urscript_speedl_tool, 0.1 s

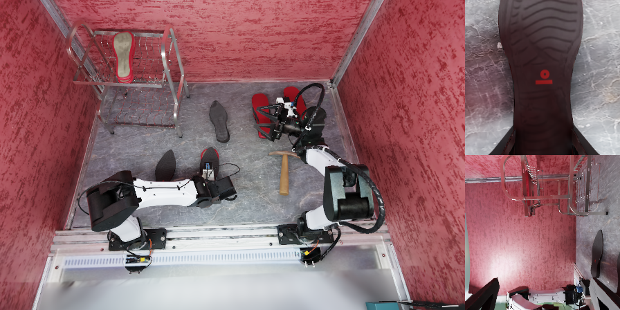R 99 700 502, -95 1 31, 0 100 -2, 94. L -84 926 314, -2 90 43, 100 2 -1, 50. Camera 955, 1 89 46, 100 -1 0

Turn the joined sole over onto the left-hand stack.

speedl(in_tool([0.001, 0.003, 0.000, 0.00, 0.00, 0.00]), a=5) # right
rq_move(0) # right
speedl(in_tool([0.166, 0.130, -0.182, -0.92, 0.13, -0.80]), a=5) # left
rq_move(163) # left
